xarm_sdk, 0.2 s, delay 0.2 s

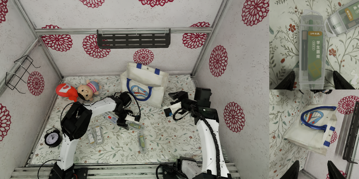R 308 -261 270, 70 49 -52, 45 26 86, 51. L 291 -22 18, -17 -38 -91, -93 36 3, 67. Camera -128 -56 892, 63 -1 -77, -2 -100 -1
right.set_servo_cartesian([307.7, -260.8, 270.4, 121.1, -2.2, 123.4])
right.set_gripper_position(474)
left.set_servo_cartesian([290.6, -22.4, 18.3, 178.3, -24.4, -110.3])
left.set_gripper_position(615)

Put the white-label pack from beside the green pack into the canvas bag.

right.set_servo_cartesian([307.7, -260.8, 270.4, 121.1, -2.1, 123.3])
right.set_gripper_position(477)
left.set_servo_cartesian([292.3, -23.6, 17.6, 178.9, -24.4, -110.7])
left.set_gripper_position(629)
